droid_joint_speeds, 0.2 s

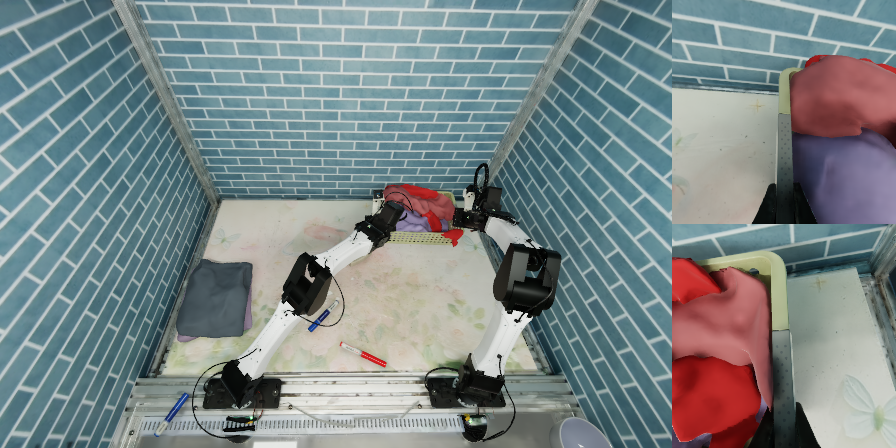R joints -13 117 91 -22 -11 -2, 540 -396 134, 68 3 -73, -7 -99 -11, 12. L joints -44 148 134 -20 -29 -32, 544 -112 139, 86 -15 -49, -6 -98 20, 13. Camera -125 69 895, 64 -2 -77, -1 -100 2

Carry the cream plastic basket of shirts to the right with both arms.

[-0.05, 0.16, -0.20, 0.34, -0.05, -0.06, 1.00, -0.04, 0.13, -0.21, 0.30, -0.07, -0.04, 1.00]
